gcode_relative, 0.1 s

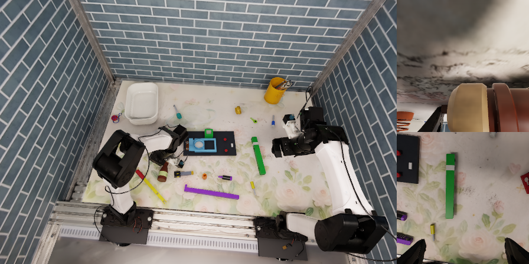R 268 -294 195, 28 6 -96, 21 -98 0, 92. L 274 239 18, 14 46 -88, -95 30 1, 47. Camera -107 35 911, 51 2 -86, 7 -100 2

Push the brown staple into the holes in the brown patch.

T2 G91 G1 X0.0 Y0.0 Z0.0 A0.0 B0.0 C0.0 S46.7
